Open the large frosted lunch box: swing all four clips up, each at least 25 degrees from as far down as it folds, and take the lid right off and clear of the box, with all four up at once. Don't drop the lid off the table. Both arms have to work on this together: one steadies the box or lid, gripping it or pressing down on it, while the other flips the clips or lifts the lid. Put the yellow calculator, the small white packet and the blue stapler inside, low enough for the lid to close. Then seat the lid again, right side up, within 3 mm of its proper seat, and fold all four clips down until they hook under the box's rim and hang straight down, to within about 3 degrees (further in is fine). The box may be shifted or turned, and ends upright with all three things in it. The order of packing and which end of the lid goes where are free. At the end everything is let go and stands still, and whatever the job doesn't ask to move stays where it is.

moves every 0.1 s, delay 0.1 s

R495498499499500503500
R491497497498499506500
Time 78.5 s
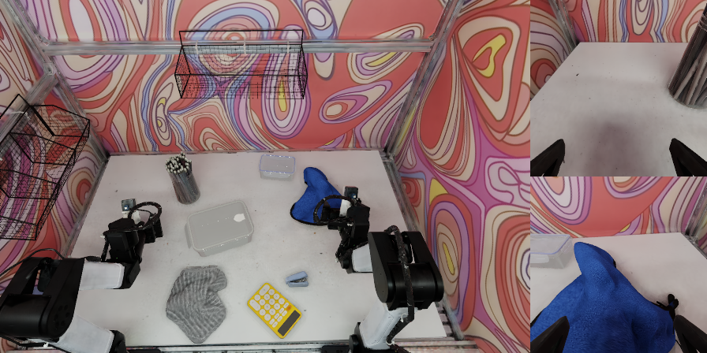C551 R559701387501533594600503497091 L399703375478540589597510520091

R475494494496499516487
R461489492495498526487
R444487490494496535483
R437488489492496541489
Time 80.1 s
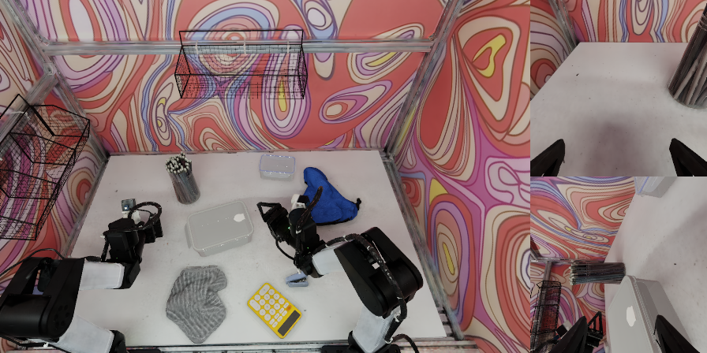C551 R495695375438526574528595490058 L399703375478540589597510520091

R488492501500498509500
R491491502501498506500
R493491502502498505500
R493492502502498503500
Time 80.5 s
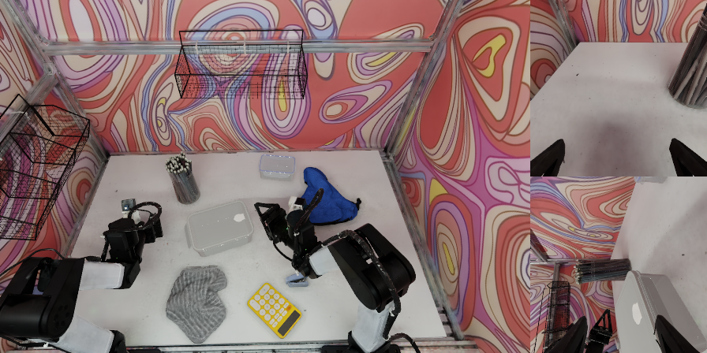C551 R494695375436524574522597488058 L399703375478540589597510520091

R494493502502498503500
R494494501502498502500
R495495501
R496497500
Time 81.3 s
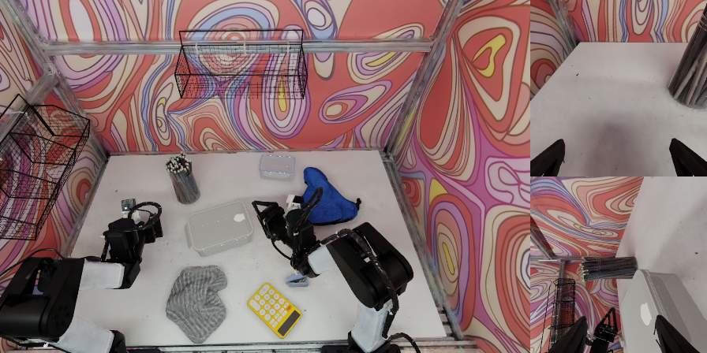C551 R492694376435521573520597490058 L399703375478540589597510520091

hold
R500503500
R499505501501501501500
R498514501502501501500
R498522501
R499527501503501501500
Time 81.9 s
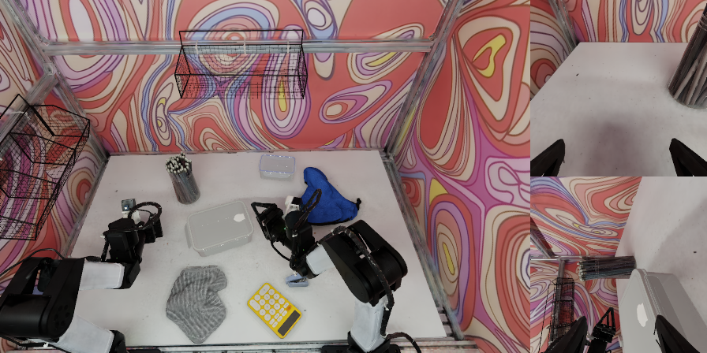C551 R490698376434520572520598491058 L399703375478540589597510520091

R500527501503502501500
R501521500503502501500
R501515499503502501500
R503507500503502501500
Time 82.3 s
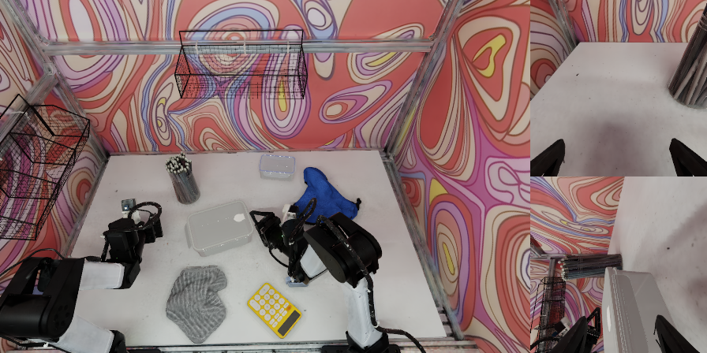C551 R489708375433521572520597491058 L399703375478540589597510520091

R503505501502503501500
R502503500501503500500
R501501500
R498501499
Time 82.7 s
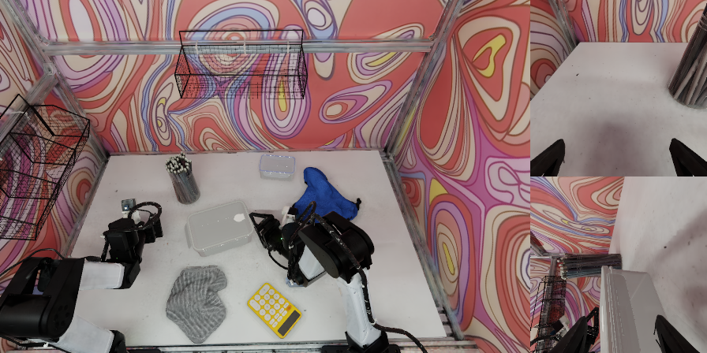C551 R488709375433519572519598493058 L399703375478540589597510520091

R496501499500503500500
R495501498
R495501499500503499500
R499502500499503499500
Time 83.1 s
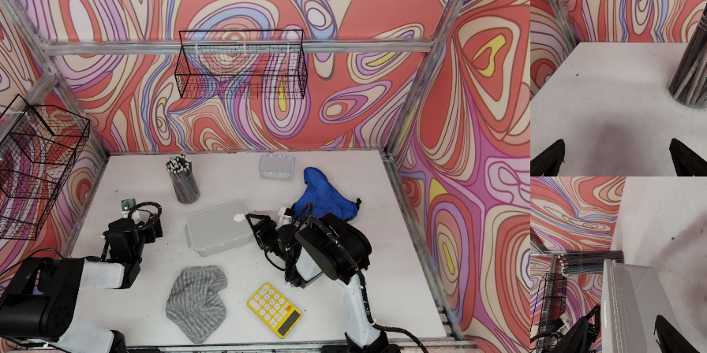C551 R485708374433518572519598493058 L399703375478540589597510520091

R501502501499503499500
R504503501499503499495
R504503501499502499495
R505503501499502499494
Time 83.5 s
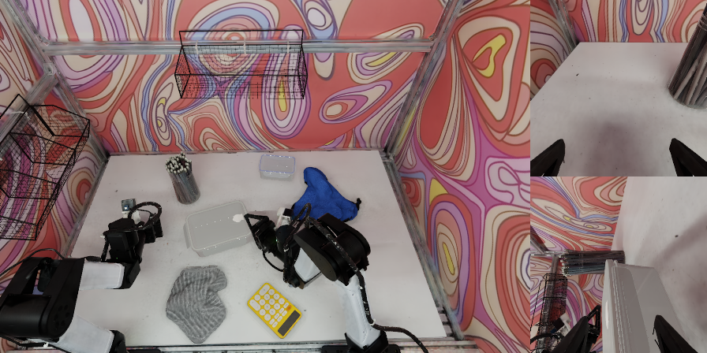C551 R485708374433518572519598494053 L399703375478540589597510520091

R505504500499502499494
R506504500499502499494
R507504500499502499494
R506504500499502499494
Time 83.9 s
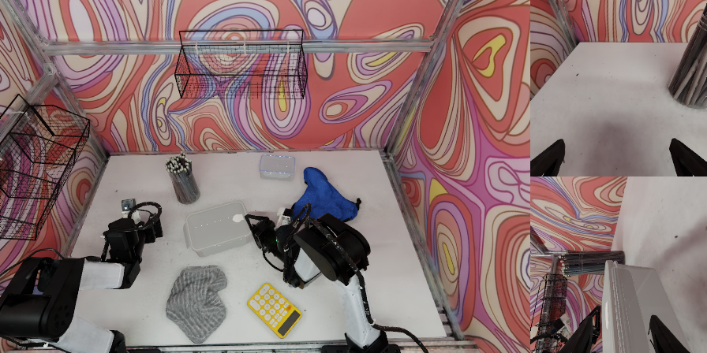C551 R485708374433518573519598494046 L399703375478540589597510520091

R506504500499502499494
R506504500499502499494
R506504500499502499494
R506504500499502499494
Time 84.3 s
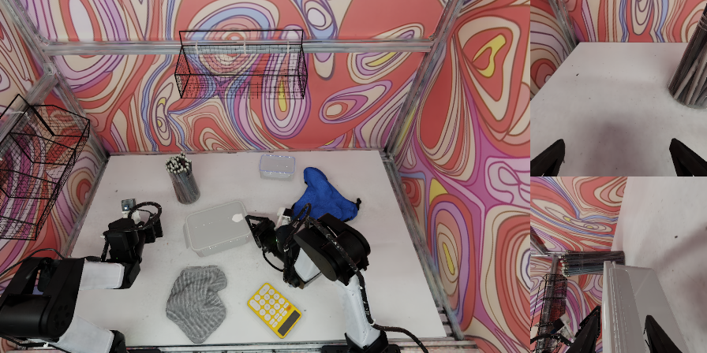C551 R485708374434518573519598493037 L399703375478540589597510520091

R505503500499501499494
R503501500499501500494
R502500500500501500494
R502500501500501500494
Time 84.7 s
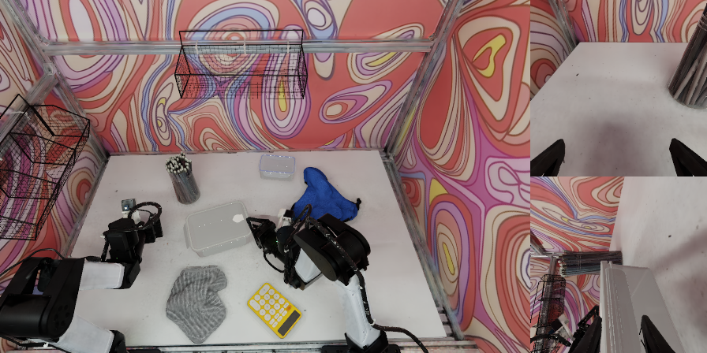C551 R486709373434519573519598492032 L399703375478540589597510520091

R501500501500500500495
R501500501500500500495
R502500501500499500507 L505500498498501496500
R502500502500498500500 L510500497497503492500
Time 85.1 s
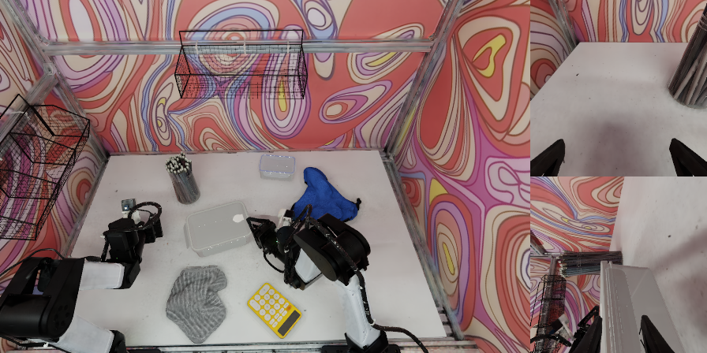C551 R486709373434519573519598492032 L399704375478540589597510520091

R505501505500495500500 L525498493494507481495
R506501506500493500500 L539494491494511472495
R508501509501489499500 L557490490492515463494
R508501510501486499500 L570490490490518457494
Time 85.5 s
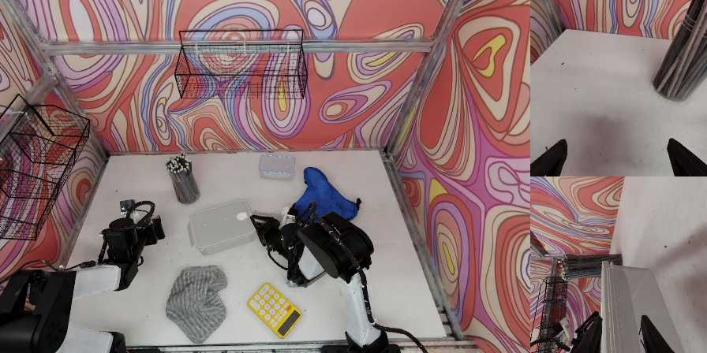C551 R490709376433518572518598492031 L407702372494547588599490512086

R509502509501483499500 L577491489487520454494
R509503506501481499500 L579490488485521453494
R509504501501479499500 L578486489484522453494
R508504497501478499500 L578481491484522453494
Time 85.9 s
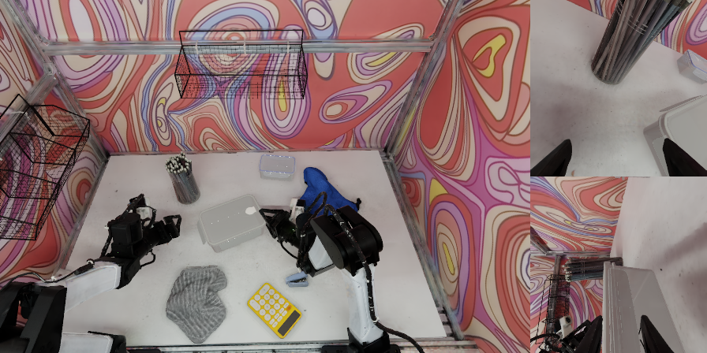C551 R498708382426517565518598495031 L430700370532551580586449498077

R508504492502478499500 L575480494483524454494
R508504488502477500500 L573480494482525455494
R507504484501478500500 L564477497485525459494
R507504482501479500500 L557473498488524463494
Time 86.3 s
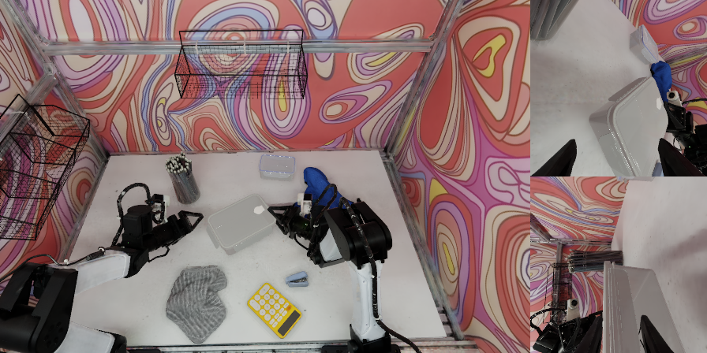C551 R504708382418515555517598499031 L450698368567543560556417497069

R504503481501481499500 L544475500492522469494
R501502482501483499500 L534478500494520474494
R498502485501486499500 L522484500497515481494
R496500487501489500500 L514488500499511487494
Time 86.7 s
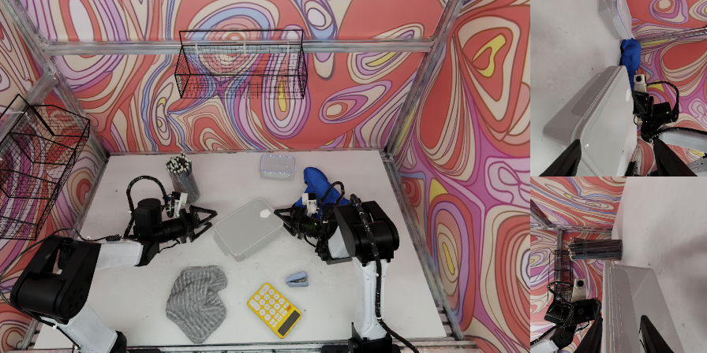C551 R508709379413515546517598501031 L460697369586529543532405500060

R495499490501491500500 L509488500501507492500
R494499491501492500500 L506488501503505495500
R494500492501493500500 L504488502503503496500
R494500493500493500500 L503491503503503497500
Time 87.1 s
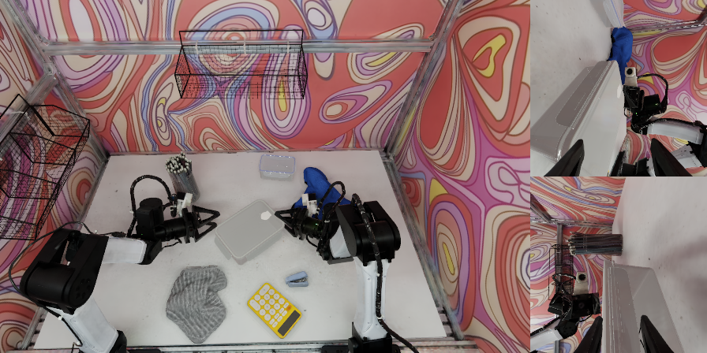C551 R508709378411515544517599502031 L462696368589525539527404500057

R495500494500494500500 L503492503503502498500
R495500494500494500500 L503494503503502499500
R496500495501495500500 L502495503
R497500497501497500500 L501497502
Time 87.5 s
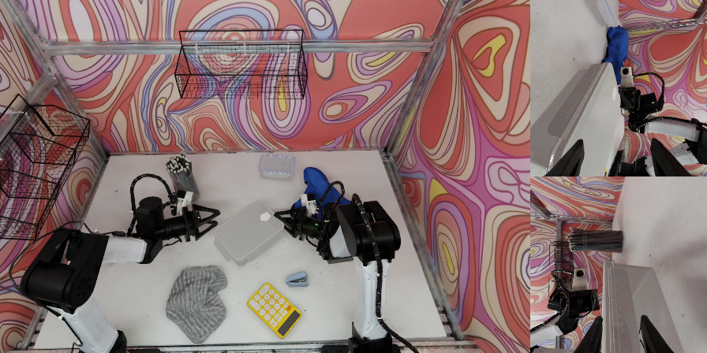C551 R507709377410515540517599502031 L463694369590522538525403498057

R498500498
R499500500
hold
hold
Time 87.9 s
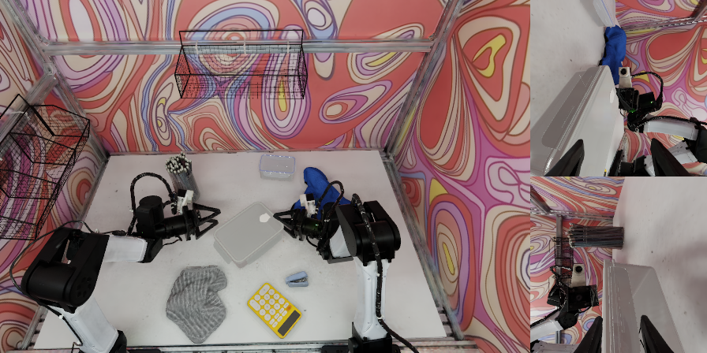C551 R507709377409514539517599503031 L463694369590522538525403497057

hold
L498501502
L496502505500501500500
L493504509501502500500
L490506513501502500500
L494512510501503500500
L499517505501503500500
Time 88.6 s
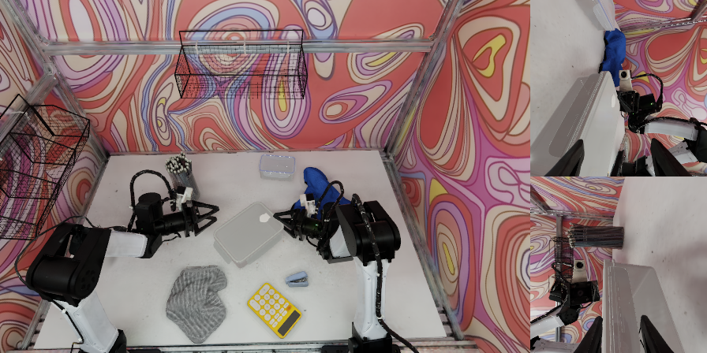C551 R507709377409514539517599503031 L461695373591521537524403495057

L504521501501504500500
L506520501502504500500
L507518503504504499500
L507517504505504499500
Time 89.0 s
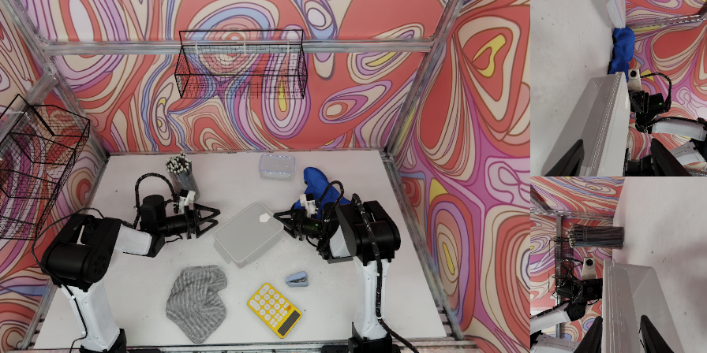C551 R507709377409514539517599503031 L462703374592522534524403496057

L506516502504503499500
L506515500503503500500
L505509499503502500500
L503506499
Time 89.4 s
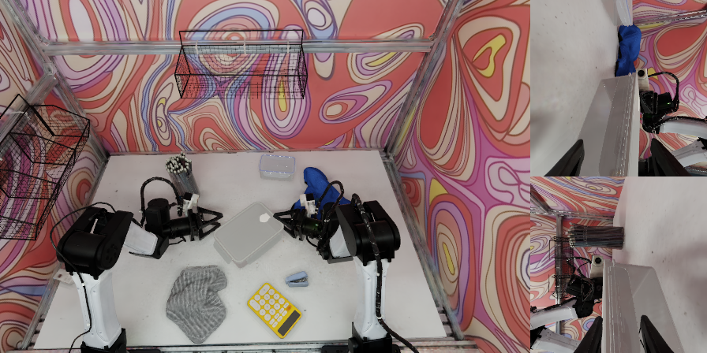C551 R507709377409514539517599503031 L463709375592521532524403494057

L503503497
L504501496
L505501494
L506501492
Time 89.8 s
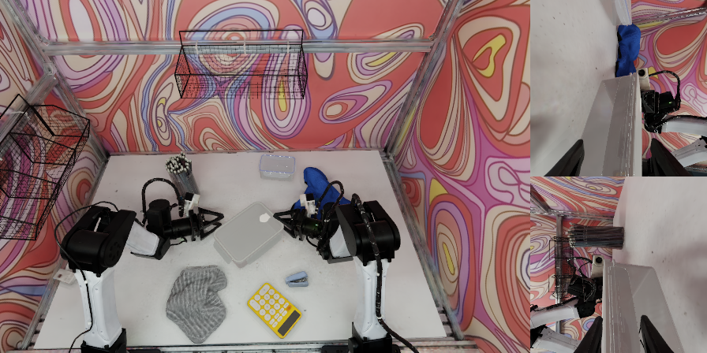C551 R507709377409514539517599503031 L464709375593520532523403491057

L507502489
L507503487
L506504487
L505502489498498500500
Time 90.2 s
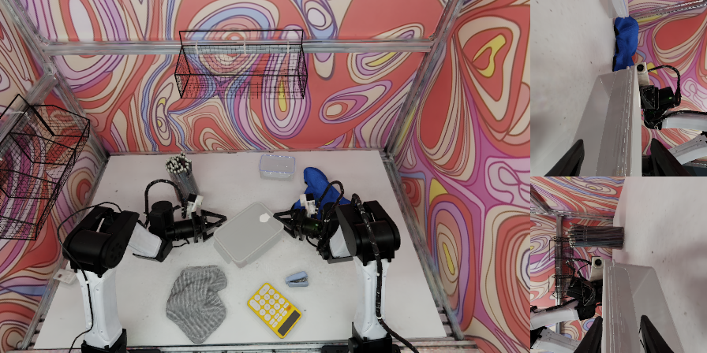C551 R507709377409514539517599503031 L466709372594519530523403490057

L503500493498497500500
L501499495498497500500
L499499498498497501495
L497500498498497501495
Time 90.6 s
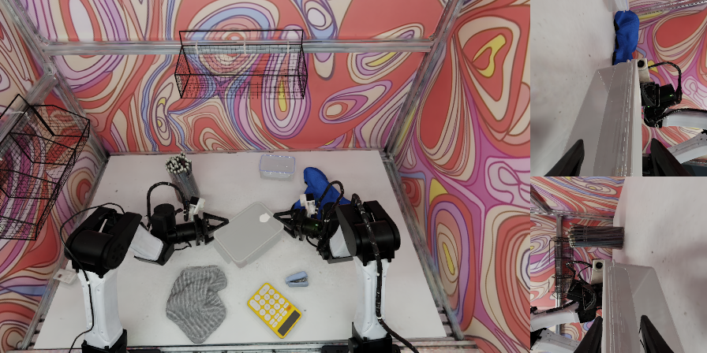C551 R507709377409514539517599503031 L467710370594519530523403491055

L497500499498497501494
L496500499498497501494
L495500499498497501494
L495500499498498501494
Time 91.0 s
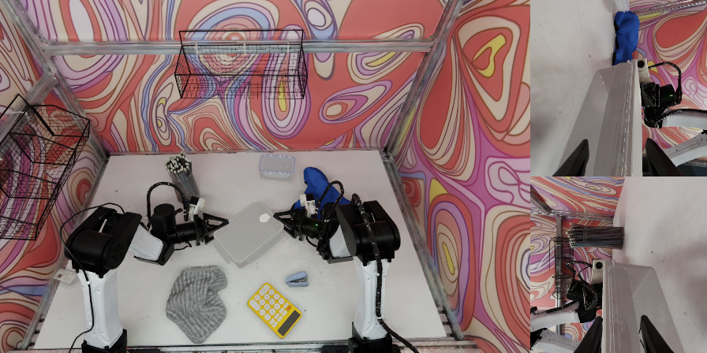C551 R507709377409514539517599503031 L467710370594519530523403491047

L496500499498498501494
L497500498498498501494
L497500498499498501494
L497500498499498501494
